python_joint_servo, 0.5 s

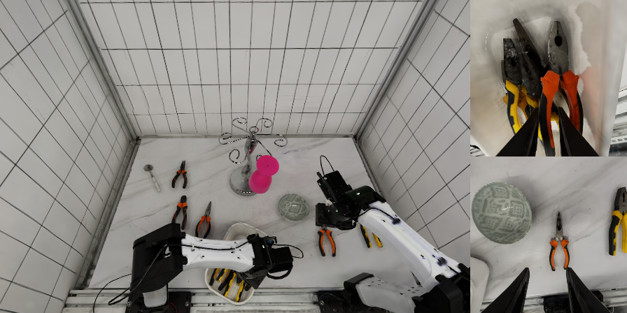R joints 20 68 56 -65 7 28, 221 -246 130, 25 -4 -97, -14 -99 1, 50. L joints -79 101 66 -60 -11 -40, 86 29 45, 16 11 -98, -63 -76 -19, 26. Camera -132 57 884, 65 0 -76, -1 -100 -1
right.servo_j([0.356, 1.189, 0.969, -1.132, 0.129, 0.490])
right.gripper.move(0.050)
left.servo_j([-1.376, 1.759, 1.145, -1.039, -0.188, -0.701])
left.gripper.move(0.026)

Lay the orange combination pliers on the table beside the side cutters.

left.servo_j([-1.369, 1.751, 1.135, -1.044, -0.192, -0.706])
left.gripper.move(0.000)
